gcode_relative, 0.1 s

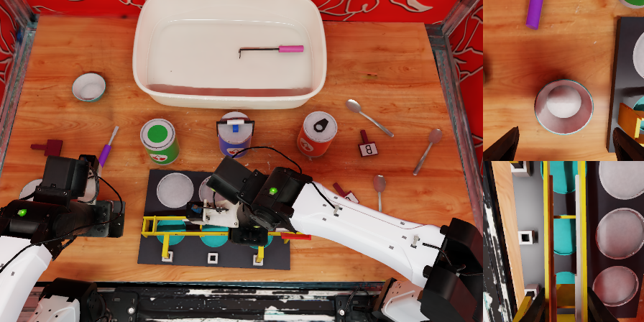R 160 2 92, 1 24 -97, 100 -3 1, 36. L 176 287 80, 27 0 -96, -2 -100 0, 88. Camera -12 18 860, 38 -3 -93, 1 -100 3

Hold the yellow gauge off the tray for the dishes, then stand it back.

T1 G91 G1 X-0.6 Y0.1 Z2.9 A0.0 B0.4 C0.0 S0.0
